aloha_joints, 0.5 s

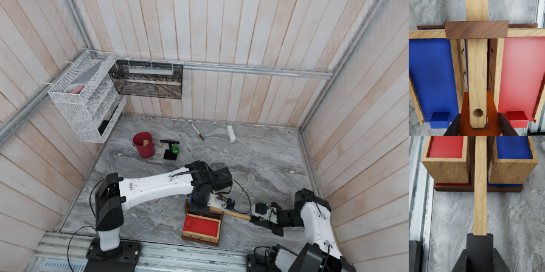R joints -23 65 36 -76 -43 -113, 137 -234 112, 9 72 -69, 99 -11 1, 23. L joints -64 108 95 -75 1 32, 158 -22 139, -1 -3 -100, -99 11 0, 36. Camera -106 -41 880, 64 4 -77, 9 -100 2
[-1.110, 1.891, 1.661, -1.311, 0.021, 0.564, 0.38, -0.400, 1.143, 0.628, -1.319, -0.757, -1.971, 0.25]

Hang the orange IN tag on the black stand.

[-1.103, 1.869, 1.657, -1.330, 0.017, 0.576, 0.26, -0.400, 1.143, 0.628, -1.319, -0.756, -1.969, 0.13]
